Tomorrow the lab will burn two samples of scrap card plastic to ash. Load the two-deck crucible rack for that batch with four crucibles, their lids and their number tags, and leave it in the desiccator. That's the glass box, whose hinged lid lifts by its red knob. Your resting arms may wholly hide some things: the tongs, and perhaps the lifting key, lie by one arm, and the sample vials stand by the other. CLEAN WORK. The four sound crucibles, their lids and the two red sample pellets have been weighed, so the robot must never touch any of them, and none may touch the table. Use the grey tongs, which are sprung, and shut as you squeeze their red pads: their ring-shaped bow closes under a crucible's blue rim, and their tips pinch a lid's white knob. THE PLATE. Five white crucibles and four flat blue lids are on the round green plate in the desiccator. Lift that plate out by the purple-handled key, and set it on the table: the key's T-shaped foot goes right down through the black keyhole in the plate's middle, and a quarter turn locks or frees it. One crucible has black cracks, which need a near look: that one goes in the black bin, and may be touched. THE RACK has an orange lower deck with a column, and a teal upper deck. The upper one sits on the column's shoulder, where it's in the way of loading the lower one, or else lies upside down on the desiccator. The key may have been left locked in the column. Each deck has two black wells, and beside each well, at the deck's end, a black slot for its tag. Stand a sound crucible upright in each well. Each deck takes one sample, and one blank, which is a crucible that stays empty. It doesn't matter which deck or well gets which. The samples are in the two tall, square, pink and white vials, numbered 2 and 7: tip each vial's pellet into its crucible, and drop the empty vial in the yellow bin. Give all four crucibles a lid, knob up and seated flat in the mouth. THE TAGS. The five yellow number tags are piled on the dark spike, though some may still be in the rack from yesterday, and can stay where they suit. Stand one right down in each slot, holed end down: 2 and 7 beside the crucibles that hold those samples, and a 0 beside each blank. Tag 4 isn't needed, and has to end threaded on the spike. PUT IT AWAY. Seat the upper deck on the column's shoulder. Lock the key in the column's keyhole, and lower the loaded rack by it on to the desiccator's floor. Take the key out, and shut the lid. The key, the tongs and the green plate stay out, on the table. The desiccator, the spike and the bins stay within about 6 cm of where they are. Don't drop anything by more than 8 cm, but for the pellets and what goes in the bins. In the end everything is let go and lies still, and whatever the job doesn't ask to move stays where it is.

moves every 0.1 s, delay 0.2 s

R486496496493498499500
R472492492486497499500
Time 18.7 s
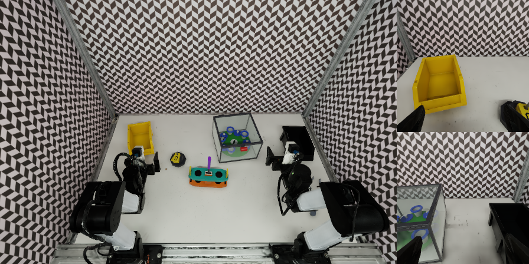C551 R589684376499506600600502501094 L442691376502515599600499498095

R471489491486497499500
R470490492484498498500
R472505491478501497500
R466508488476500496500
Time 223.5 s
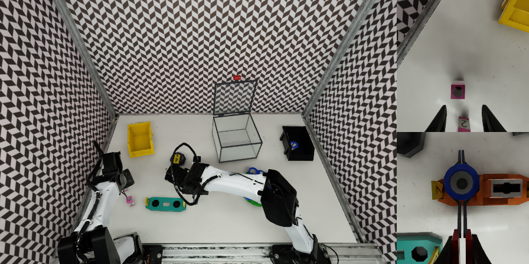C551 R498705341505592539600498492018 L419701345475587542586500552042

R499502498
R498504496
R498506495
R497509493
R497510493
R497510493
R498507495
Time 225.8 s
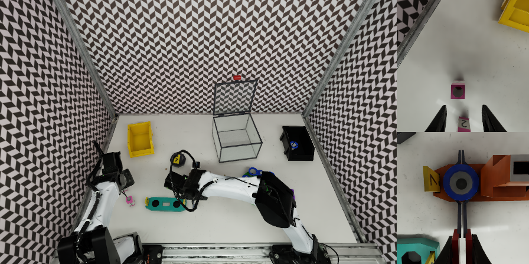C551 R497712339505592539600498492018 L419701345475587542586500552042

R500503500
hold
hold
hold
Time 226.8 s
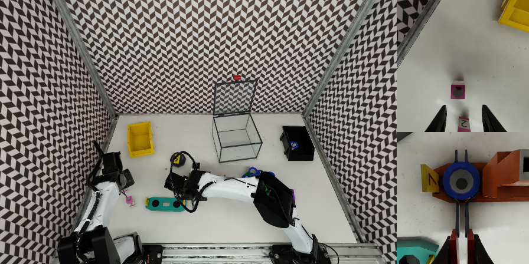C551 R497713339505592539600498492024 L419701345475587542586500552042

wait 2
R500490500
R500480500
R499470501
R498461501
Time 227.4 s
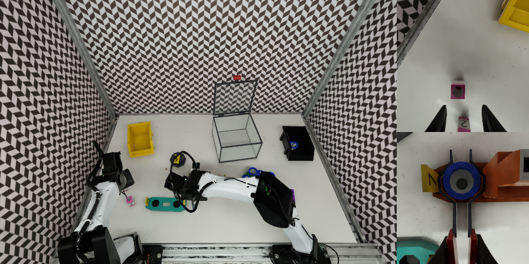C551 R497713339505592539600498492027 L419701345475587542586500552042

R501444501
R506429500500499501500
R517418501
R529414501
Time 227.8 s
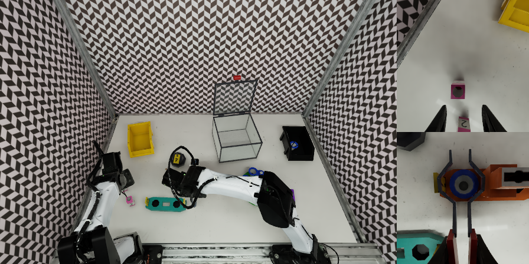C551 R496704339506592539600497492027 L419701345475587542586500552042

R529435500
R541443502499498500500
R552451504499497499500
R558461505499497499495
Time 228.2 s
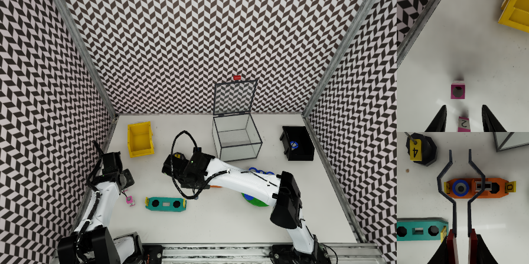C551 R500684339504592540600499493027 L419701345475587542586500552042

R557468504499496501495
R552477502499495502500
R534486501499495502500
R530492502499495503500
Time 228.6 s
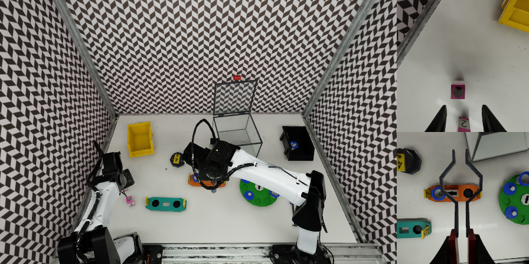C551 R517675341507592540600496493023 L419701345475587542586500552042

R530497504500496504500
R538500503499496504500
R529494504501496505500
R526495505502496506500
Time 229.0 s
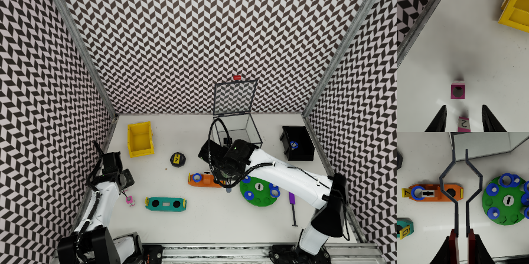C551 R530676341509592537600493495023 L419701345475587542586500552042

R526501505502495506500
R533508505501495506500
R525503506501496506500
R521504507502495507500
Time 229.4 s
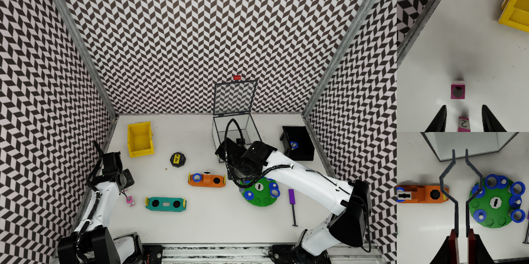C551 R542679342508593537600493495023 L419701345475587542586500552042

R519509507503494507500
R525517505502494506500
R519509506503495506500
R512511508504495506500
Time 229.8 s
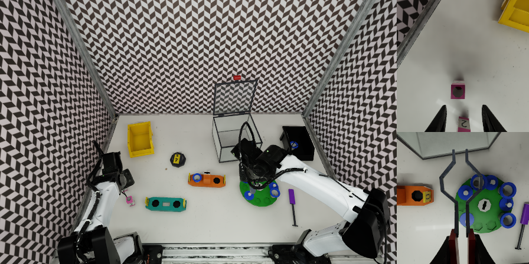C551 R553685342508593535600493496023 L419701345475587542586500552042

R508514509504494507500
R510519507503495506500
R509515508504495506500
R501505509505495507500
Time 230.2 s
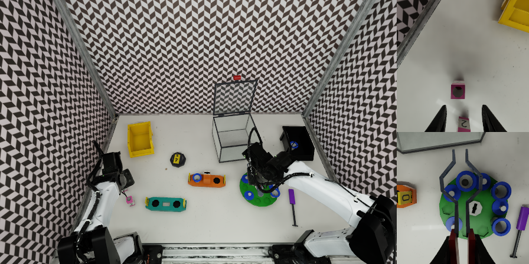C551 R561693342507594534600493497023 L419701345475587542586500552042

R495502509506496507500
R493501509505496507500
R494504507504497506500
R495503506504498505500
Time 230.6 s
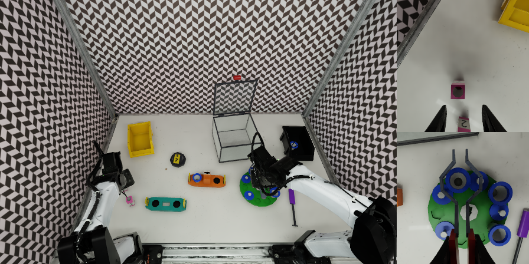C551 R564698343506594534600494499023 L419701345475587542586500552042

R495502506504498505500
R495502505503498505500
R495502505503498505500
R495503505503498505500
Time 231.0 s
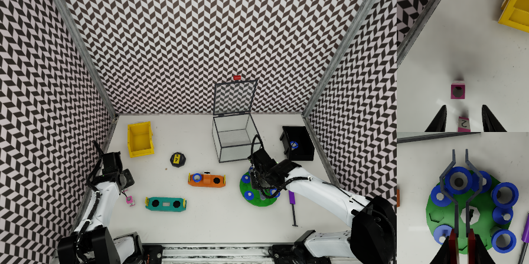C551 R564701343505593535600495500023 L419701345475587542586500552042

R495501505503498505500
R495499506502499504505
R495496506502499504505
R495496505502499504500
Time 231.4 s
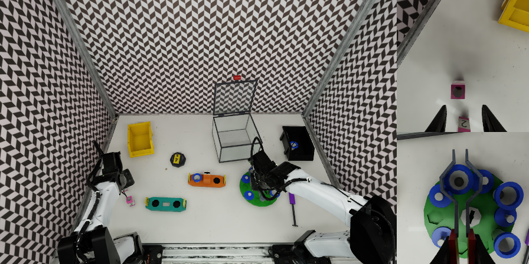C551 R564704343504593536600495500024 L419701345475587542586500552042

R495495505502499504500
R495495505502499504500
R496496504502499504500
R497496503502499503500
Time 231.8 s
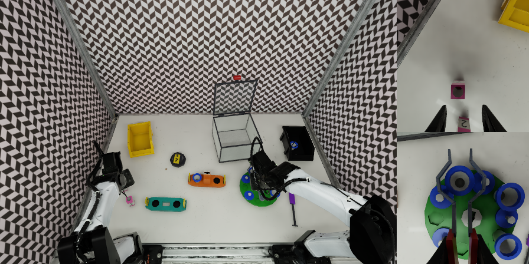C551 R564704344504593536600496500028 L419701345475587542586500552042

R498496502
R499497501
R500497500
hold
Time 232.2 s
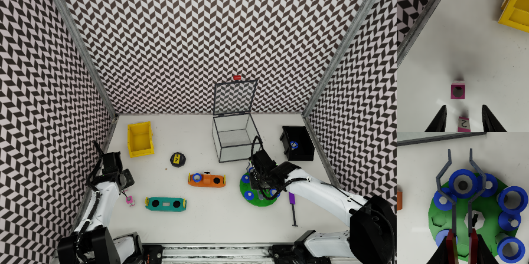C551 R563703344501593537600498501028 L419701345475587542586500552042

hold
hold
hold
hold
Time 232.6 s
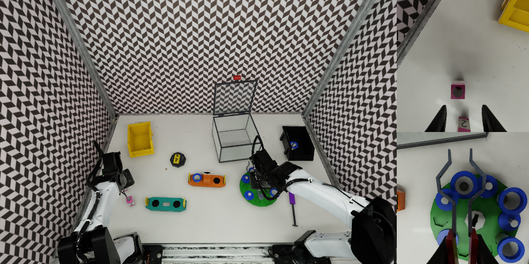C551 R563702345500592538600499501028 L419701345475587542586500552042

R502504499495500499500
R503507499491501499500
R503506499491501499500
R499504500493500499500
R497500500496499500500
R497499501
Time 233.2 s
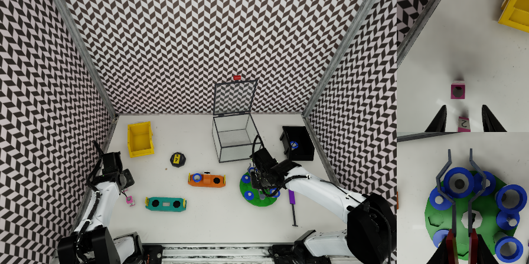C551 R564704344502594533600499499028 L419701345475587542586500552042

R498499501
R498499501
R498499501
hold
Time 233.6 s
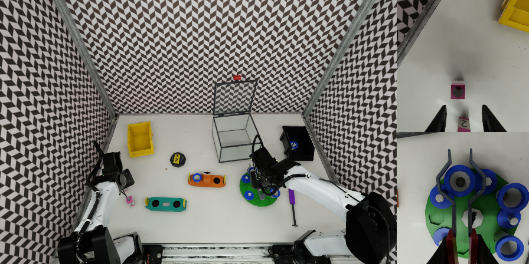C551 R564704344501595531600499500028 L419701345475587542586500552042

hold
hold
hold
R500503501
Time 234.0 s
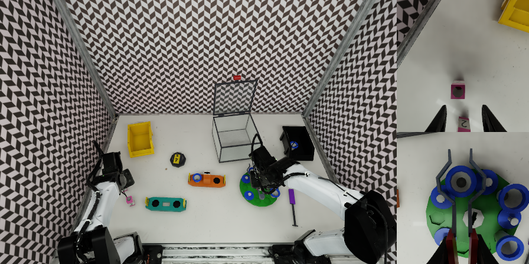C551 R563704344501595530600499500028 L419701345475587542586500552042

R500506501
R500506501
R500505501
R500505500
R501505499
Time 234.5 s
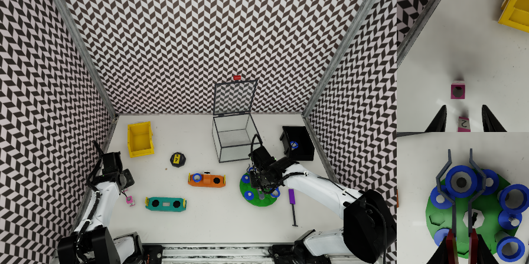C551 R563705344501595530600499500028 L419701345475587542586500552042

R501505499
R501505498
R502504498
R501503498
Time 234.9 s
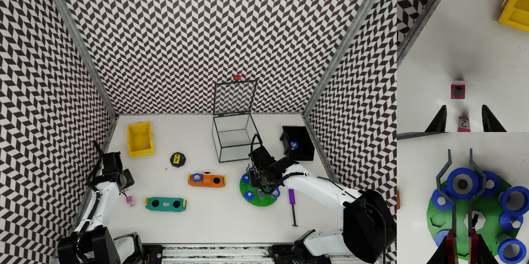C551 R563705345501595531600499500028 L419701345475587542586500552042

R501501499
hold
hold
hold
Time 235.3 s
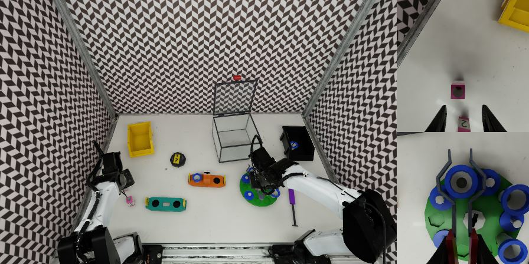C551 R563706344501595530600499500028 L419701345475587542586500552042

R500503500
R500506500
R501508499
R500509500
R500505501
R499503502
hold
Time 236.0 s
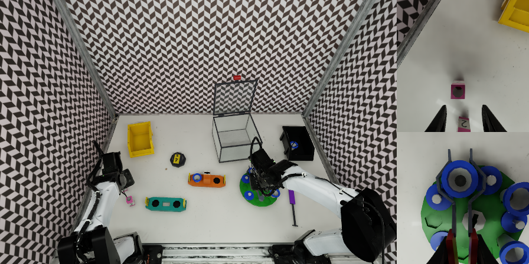C551 R564708344501596530600498500028 L419701345475587542586500552042

hold
hold
hold
hold
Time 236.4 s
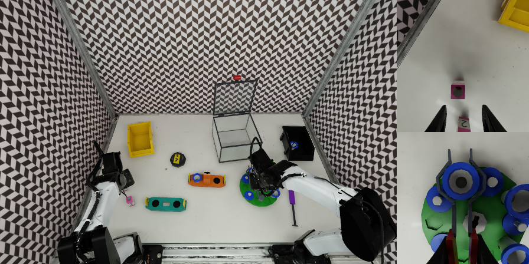C551 R563708344501595530600499500028 L419701345475587542586500552042

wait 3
R500500500500500500489
R500500500500500500489
R500500500500500500493
hold
